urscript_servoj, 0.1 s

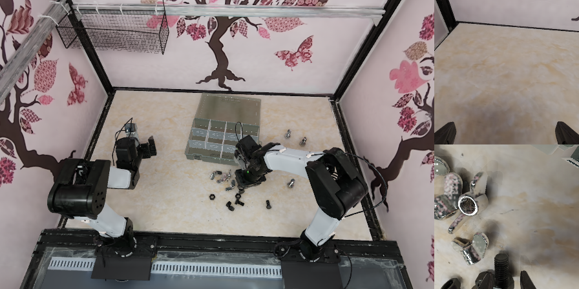R joints 37 99 54 -38 -12 16, 229 -93 31, -1 25 -97, 36 -90 -23, 22. L joints 0 89 21 46 -6 -4, 387 321 93, 91 10 -39, 12 -99 1, 88. Camera -161 0 897, 55 1 -83, 3 -100 0
servoj([0.6408, 1.7341, 0.9495, -0.6554, -0.2032, 0.2781]) # right
rq_move(190) # right
servoj([-0.0080, 1.5609, 0.3648, 0.8002, -0.1010, -0.0775]) # left
rq_move(0) # left

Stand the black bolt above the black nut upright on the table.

servoj([0.6450, 1.7576, 0.9361, -0.5941, -0.2014, 0.2884]) # right
rq_move(192) # right
